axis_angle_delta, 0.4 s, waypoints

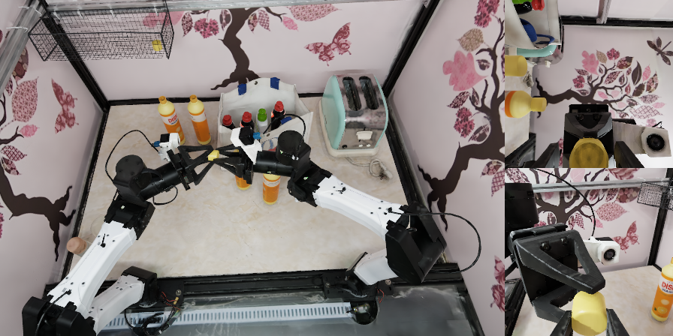R 267 67 327, 20 98 -1, 98 -20 -2, 27. L 270 92 326, 47 -88 -1, 2 0 100, 43. Camera -136 -8 962, 50 -1 -87, -4 -100 -2

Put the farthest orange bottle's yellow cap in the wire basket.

right position: 0.0 0.0 0.0; rotation: 0.67 -0.74 0.00 0.1; gripper: 0.0
left position: 0.1 0.0 0.0; rotation: -0.02 -0.08 1.00 0.2; gripper: 3.5
